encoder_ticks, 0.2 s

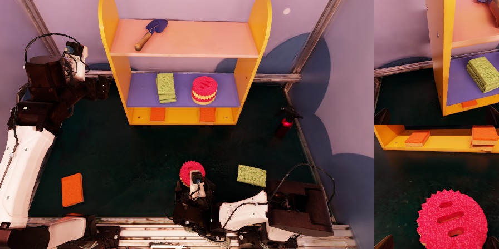R joints 84 92 28 11 60 53, 178 -43 67, 90 18 -40, 17 -98 -5, 97. L joints -2 73 83 -32 6 5, 393 267 390, 91 -15 -38, -19 -98 -5, 97. Camera -104 -4 857, 57 -2 -82, 0 -100 3
3002,3099,2365,2174,2731,2647,97,2020,2877,2993,1682,2118,2110,97

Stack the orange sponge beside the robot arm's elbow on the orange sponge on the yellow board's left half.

3027,3105,2337,2170,2769,2670,98,2065,2843,2921,1660,2127,2128,98
